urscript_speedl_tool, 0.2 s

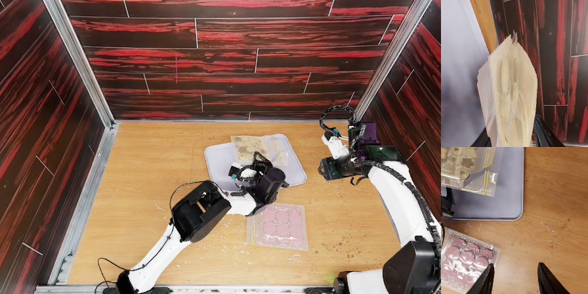R 343 692 464, -12 88 46, 97 0 24, 45. L 134 800 586, -12 15 98, 16 -97 17, 36. Camera 899, 0 78 63, 100 0 0

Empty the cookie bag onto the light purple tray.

speedl(in_tool([-0.004, 0.000, -0.004, 0.00, 0.00, 0.00]), a=5) # right
rq_move(124) # right
speedl(in_tool([-0.016, 0.001, -0.001, 0.02, -0.02, 0.17]), a=5) # left
rq_move(166) # left
